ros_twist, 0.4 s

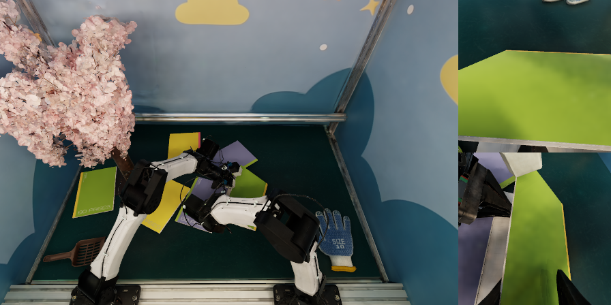R 292 -94 72, 65 -41 -63, -29 -91 30, 49. L 405 -97 15, -21 -82 -54, -97 25 0, 0. Camera -130 -63 885, 63 -1 -78, 0 -100 1

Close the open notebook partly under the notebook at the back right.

right_twist: {linear: {x: 0.001, y: 0.038, z: -0.069}, angular: {x: 0.01, y: 0.01, z: -0.01}}
right_gripper: {position: 0.050}
left_twist: {linear: {x: 0.010, y: -0.006, z: 0.069}, angular: {x: -0.10, y: -0.05, z: -0.02}}
left_gripper: {position: 0.000}
